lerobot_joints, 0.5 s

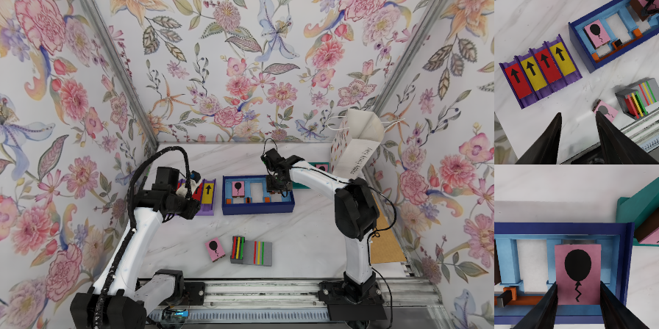R joints 35 117 93 -51 10 30, 387 -72 94, 31 1 -95, 5 -100 1, 54. L joints -4 62 57 -58 11 20, 249 253 190, 43 -22 -88, -45 -89 0, 49. Camera -135 57 881, 64 0 -77, -1 -100 0
{"right_j1.pos": 34.9, "right_j2.pos": 116.6, "right_j3.pos": 93.1, "right_j4.pos": -51.0, "right_j5.pos": 9.9, "right_j6.pos": 29.8, "right_grip.pos": 57, "left_j1.pos": -4.5, "left_j2.pos": 62.2, "left_j3.pos": 57.1, "left_j4.pos": -58.1, "left_j5.pos": 10.6, "left_j6.pos": 19.8, "left_grip.pos": 53}

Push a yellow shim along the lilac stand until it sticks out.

{"right_j1.pos": 44.6, "right_j2.pos": 97.3, "right_j3.pos": 76.5, "right_j4.pos": -52.0, "right_j5.pos": 1.7, "right_j6.pos": 3.5, "right_grip.pos": 42, "left_j1.pos": -4.5, "left_j2.pos": 62.2, "left_j3.pos": 57.1, "left_j4.pos": -58.1, "left_j5.pos": 10.6, "left_j6.pos": 19.8, "left_grip.pos": 53}
